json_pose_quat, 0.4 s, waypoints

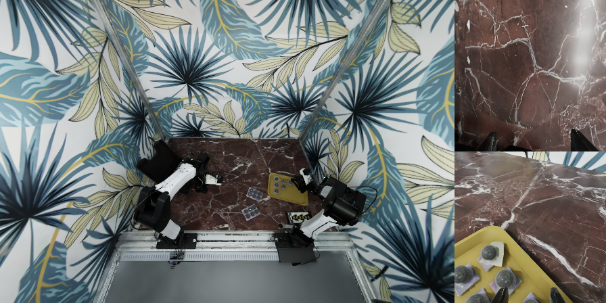R 331 -390 71, 74 52 -43, 56 -83 -2, 34. L 257 170 108, -1 -18 -98, -100 1 0, 62. Camera -103 63 900, 62 -2 -78, -1 -100 2
{"right": {"position": [0.331, -0.390, 0.071], "rotation": [0.166, -0.810, -0.242, -0.507], "gripper": 0.034}, "left": {"position": [0.257, 0.170, 0.108], "rotation": [0.065, 0.702, -0.707, 0.062], "gripper": 0.062}}

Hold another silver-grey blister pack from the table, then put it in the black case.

{"right": {"position": [0.332, -0.391, 0.072], "rotation": [0.166, -0.809, -0.243, -0.508]}, "left": {"position": [0.173, 0.035, 0.100], "rotation": [0.063, 0.792, -0.602, 0.082]}}
